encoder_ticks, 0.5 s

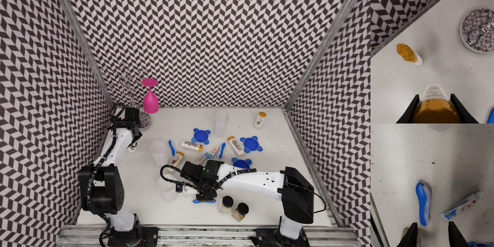R joints 65 106 80 -59 3 -27, 159 18 76, 8 5 -100, 100 3 9, 37. L joints 0 94 76 -48 -23 -44, 385 375 150, 38 39 -84, 75 -66 3, 41. Camera -112 75 887, 63 2 -78, 1 -100 -2
2792,3249,2955,1376,2088,1746,37,2053,3112,2913,1507,1792,1553,41

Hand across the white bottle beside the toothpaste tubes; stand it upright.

2789,3265,2936,1357,2055,1726,37,2066,3148,2877,1583,1764,1566,38
